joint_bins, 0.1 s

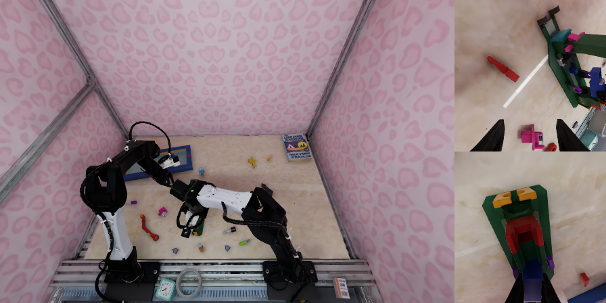R joints 61 116 90 -52 2 -104, 215 73 71, 12 17 -98, 26 95 20, 18. L joints -2 119 94 -76 29 40, 351 209 87, -21 -48 -85, -57 -65 50, 56. Camera -114 -80 884, 64 1 -77, 0 -100 -2

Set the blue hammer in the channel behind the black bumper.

128 130 130 126 128 125 0 128 128 128 128 128 128 149
